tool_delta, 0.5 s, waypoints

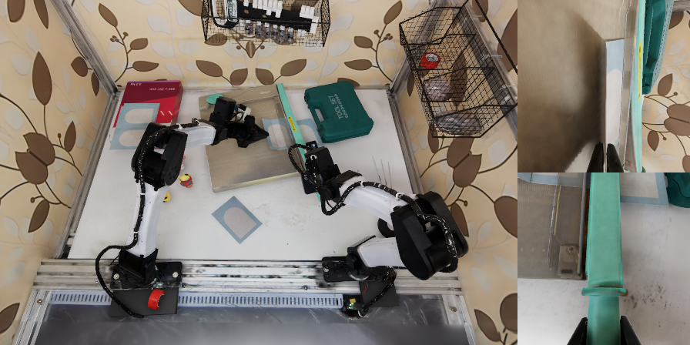R 156 856 473, -7 80 59, 97 -7 22, 22. L 4 858 644, 85 49 21, 48 -87 10, 1. Camera 919, -2 87 50, 100 2 0

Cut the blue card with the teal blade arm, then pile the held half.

R519501483501495498478 L501502499501500500499
